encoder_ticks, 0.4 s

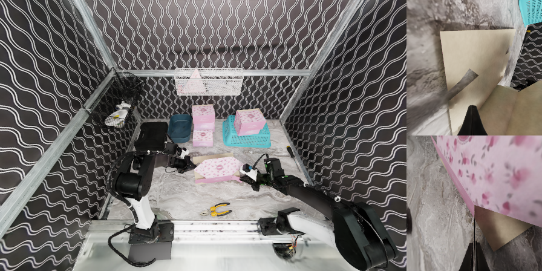R joints 11 66 21 -10 -40 -41, 218 -155 62, 30 71 -63, 91 -42 -5, 2. L joints -12 109 52 -12 52 -29, 317 103 36, 5 -81 -58, 8 -58 81, 0. Camera -60 72 799, 63 -3 -78, -5 -100 0
2168,2803,2281,1932,1590,1581,2,1908,3284,2635,1913,2639,1723,0

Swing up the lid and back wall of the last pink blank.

2166,2785,2265,1956,1598,1581,0,1886,3226,2736,1812,2669,1684,0
